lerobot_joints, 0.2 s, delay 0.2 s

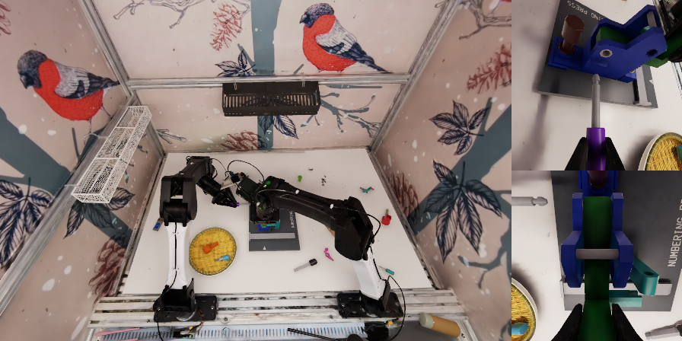R joints 54 122 107 -69 7 54, 274 36 108, 15 1 -99, -1 -100 -1, 24. L joints -4 136 106 -83 48 85, 373 158 69, -31 -73 -62, -89 -1 46, 16. Camera -119 63 883, 64 0 -77, -2 -100 -1
{"right_j1.pos": 54.1, "right_j2.pos": 122.4, "right_j3.pos": 107.2, "right_j4.pos": -68.8, "right_j5.pos": 7.0, "right_j6.pos": 54.1, "right_grip.pos": 27, "left_j1.pos": -3.6, "left_j2.pos": 136.4, "left_j3.pos": 106.1, "left_j4.pos": -82.6, "left_j5.pos": 48.0, "left_j6.pos": 84.8, "left_grip.pos": 18}

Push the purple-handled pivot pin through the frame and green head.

{"right_j1.pos": 54.1, "right_j2.pos": 122.4, "right_j3.pos": 107.2, "right_j4.pos": -68.8, "right_j5.pos": 7.0, "right_j6.pos": 54.1, "right_grip.pos": 23, "left_j1.pos": -6.0, "left_j2.pos": 136.6, "left_j3.pos": 106.7, "left_j4.pos": -84.2, "left_j5.pos": 48.3, "left_j6.pos": 82.5, "left_grip.pos": 0}
